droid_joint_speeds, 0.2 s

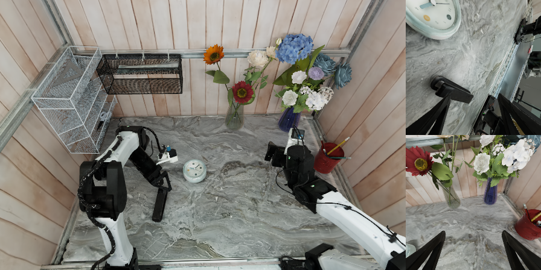R joints 22 64 40 3 27 14, 365 -244 228, 94 -12 -33, -15 -99 -8, 94. L joints -3 112 88 -88 33 53, 282 201 116, -35 -53 -77, -64 -47 61, 81. Camera -115 59 883, 64 -1 -77, -3 -100 -1

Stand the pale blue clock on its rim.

[0.00, 0.00, 0.00, 0.00, 0.00, 0.00, 0.00, -0.33, 0.12, 0.33, -0.02, -0.26, 0.20, 0.13]
